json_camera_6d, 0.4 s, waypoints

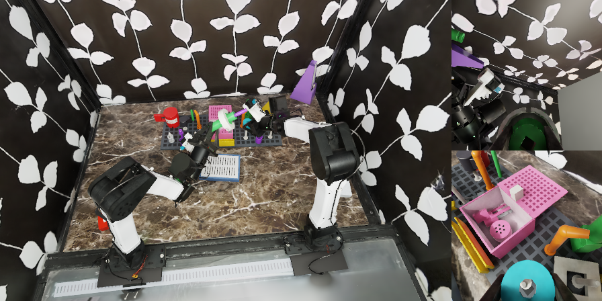R 96 -111 1000, -61 -6 79, 64 -63 44, 40. L -44 -80 816, 40 -88 25, -54 -45 -71, 28. Camera 880, -1 -55 -84
{"right": {"position": [0.096, -0.111, 1.000], "rotation": [-0.468, -0.775, -0.423, 0.639, -0.628, 0.444], "gripper": 0.040}, "left": {"position": [-0.044, -0.080, 0.816], "rotation": [-0.740, -0.149, 0.656, -0.542, -0.447, -0.712], "gripper": 0.028}}

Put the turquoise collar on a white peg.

{"right": {"position": [0.095, -0.103, 1.005], "rotation": [-0.478, -0.776, -0.411, 0.633, -0.629, 0.451], "gripper": 0.000}, "left": {"position": [-0.044, -0.080, 0.816], "rotation": [-0.747, -0.148, 0.649, -0.536, -0.444, -0.718], "gripper": 0.000}}
